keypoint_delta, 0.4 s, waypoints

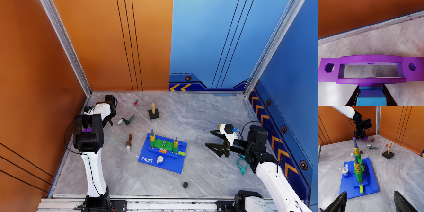R 232 668 381, -85 24 46, 48 1 88, 68. L -387 824 580, -66 74 13, 26 6 96, 30. Camera 872, -1 75 66, 100 1 0

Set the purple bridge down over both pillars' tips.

R500500500502500504498500496 L630401468538498541537504608
